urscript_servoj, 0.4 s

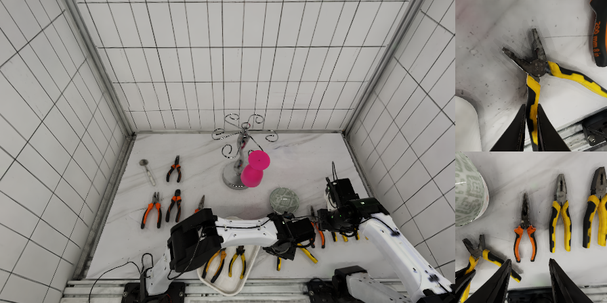R joints 8 59 44 -61 4 13, 195 -288 101, 26 -3 -97, -9 -100 0, 53. L joints -75 121 90 -46 -4 -52, 130 -125 31, 11 -19 -98, -40 -91 13, 15. Camera -132 57 884, 65 0 -76, -1 -100 -1
servoj([0.1426, 1.0218, 0.7615, -1.0613, 0.0651, 0.2325]) # right
rq_move(112) # right
servoj([-1.3033, 2.1140, 1.5667, -0.8114, -0.0682, -0.9084]) # left
rq_move(215) # left

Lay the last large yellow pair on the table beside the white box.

rq_move(111) # right
servoj([-1.3032, 2.1134, 1.5689, -0.8120, -0.0832, -0.9187]) # left
rq_move(255) # left
